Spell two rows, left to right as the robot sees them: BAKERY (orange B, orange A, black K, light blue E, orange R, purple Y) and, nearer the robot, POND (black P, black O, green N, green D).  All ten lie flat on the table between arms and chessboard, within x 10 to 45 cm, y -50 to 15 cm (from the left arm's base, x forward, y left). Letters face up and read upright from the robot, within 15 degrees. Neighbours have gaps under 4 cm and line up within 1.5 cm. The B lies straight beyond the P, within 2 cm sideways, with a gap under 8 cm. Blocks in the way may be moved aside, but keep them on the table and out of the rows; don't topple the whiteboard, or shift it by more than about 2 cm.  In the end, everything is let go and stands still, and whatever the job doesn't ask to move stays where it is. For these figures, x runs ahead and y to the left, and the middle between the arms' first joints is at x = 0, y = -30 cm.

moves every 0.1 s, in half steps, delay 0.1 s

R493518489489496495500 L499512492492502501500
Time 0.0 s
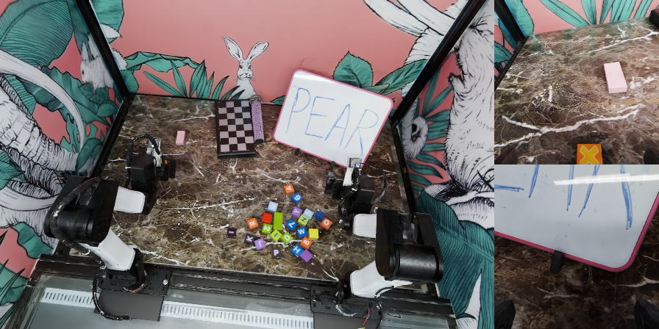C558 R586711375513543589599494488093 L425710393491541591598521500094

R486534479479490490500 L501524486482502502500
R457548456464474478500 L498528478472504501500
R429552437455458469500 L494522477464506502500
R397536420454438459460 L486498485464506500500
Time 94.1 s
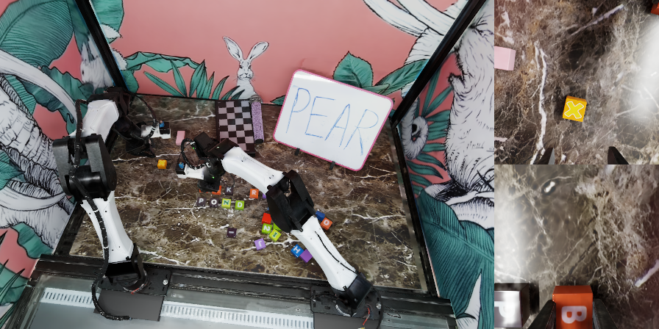C558 R465726371463593503510500600028 L423705394534594505515499401040

R502504498
R502504498
R504504498
R502504498
R502504498
hold
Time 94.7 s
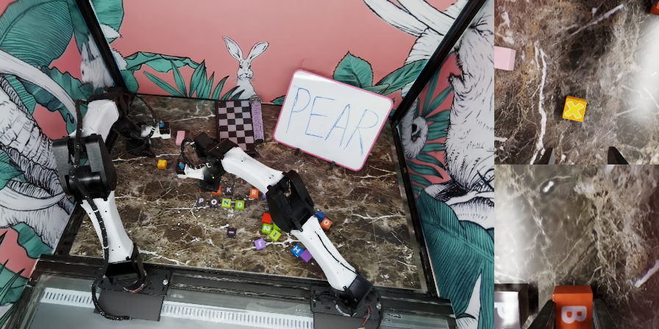C558 R465726371463593503510500600028 L423705394534594505515499401040

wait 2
R502492500500500500519
R502484500502500502519
R502466500504498504517
R502448500507498505500
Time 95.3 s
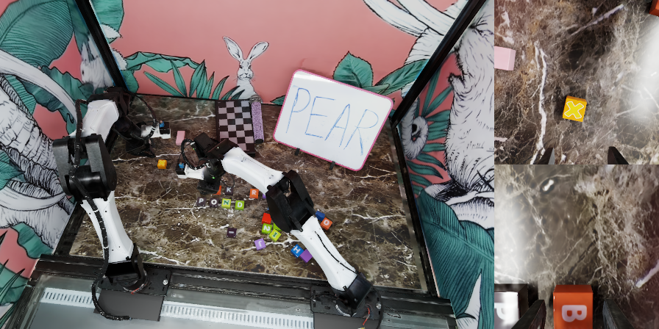C558 R465727370464593502510501600046 L423705394534594505515499401040

R503422506515488507500
R507400507525480507500
R538392502536456500500
R566392497545436491500
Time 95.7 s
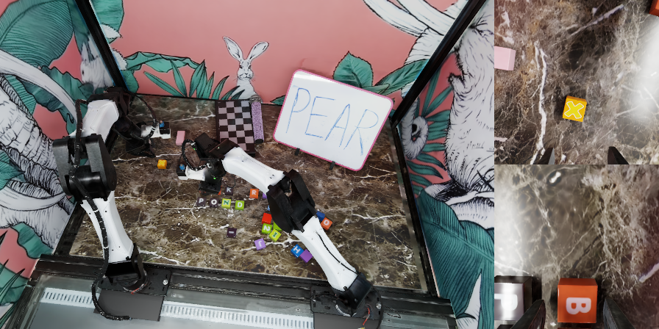C558 R468724369465594503503497600046 L423705394534594505515499401040

R608410491548418481500
R635430486548406475500
R663448483545402469500
R673456484543398467500
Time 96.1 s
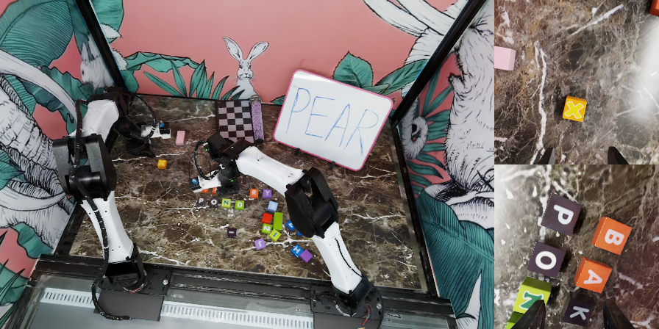C558 R487717362476597505461485591046 L423705394534594505515499401040

R669458479539400468500
R664458475535404470500
R644468475526422475500
R626480477518442478500
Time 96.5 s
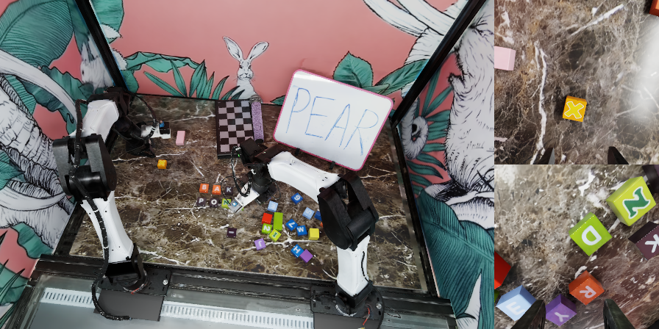C558 R514715355488599509425485564046 L423705394534594505515499401040

R583502487506462483500
R554518492499476486500
R526526499495486490500
R518536498491492491500
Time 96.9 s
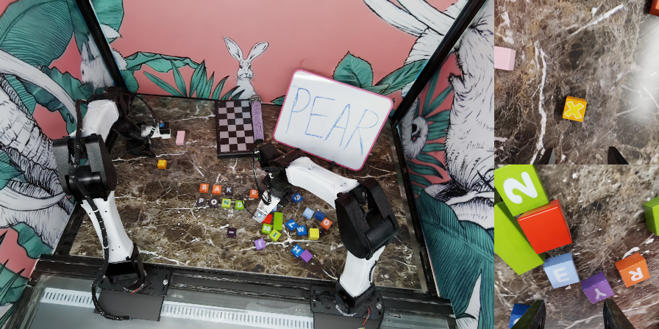C558 R523717354493599509416489553046 L423705394534594505515499401040

R516536496491496491500
R514528499491496493500
R512512501495498494500
R512502501
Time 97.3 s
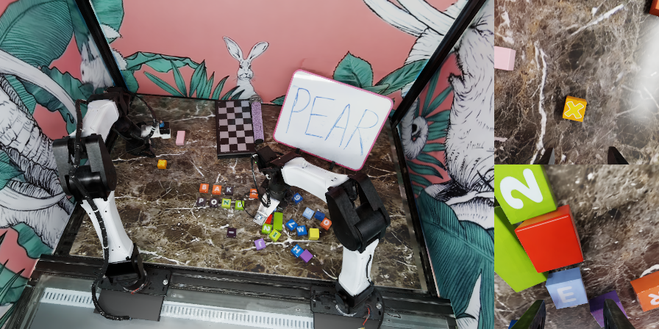C558 R524724353497600504415495552046 L423705394534594505515499401040

R510496503
R509492505
R509492505
R509492505
R509492505
R508492503
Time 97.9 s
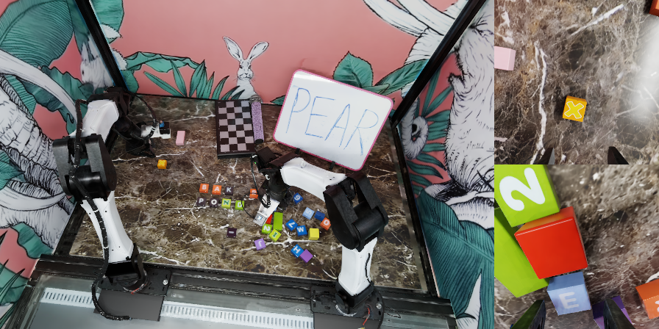C558 R525724353497600504415496552046 L423705394534594505515499401040

R506492501
R504492500
R502492500
R500492500
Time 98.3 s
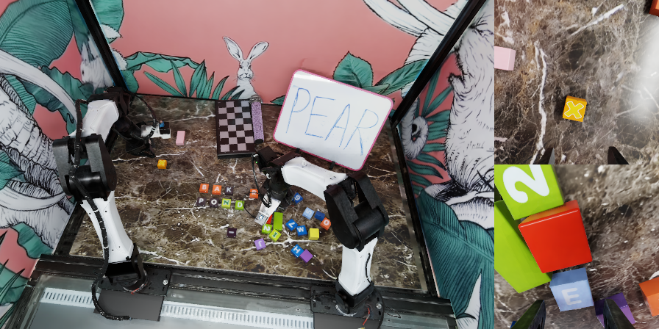C558 R525724354498600503414496552046 L423705394534594505515499401040

R500494500
R500496500
hold
hold
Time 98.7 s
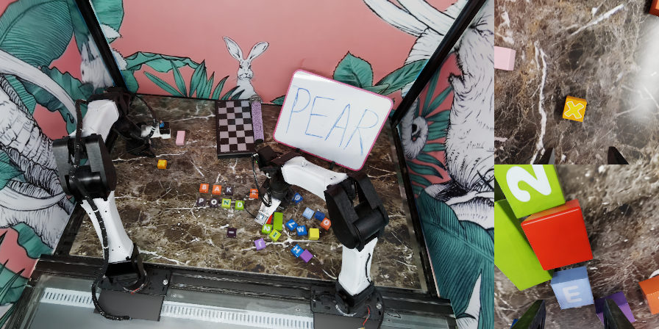C558 R526724354498600503415497552046 L423705394534594505515499401040

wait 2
R500502500
R502506498498500500500
R502514498496500498500
R502522498494500497500
R500526498494500497500
R500530498491500495500
R500528496494500497500
R500524496494500497500
R500518496
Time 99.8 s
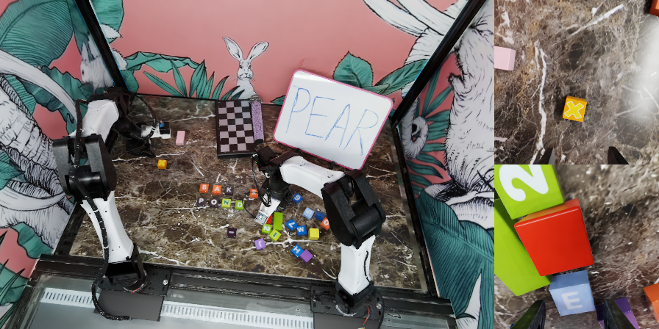C558 R526725354499600502415498552046 L423705394534594505515499401040

R500518496
R500518496
R502518496
R500516496
R500508498
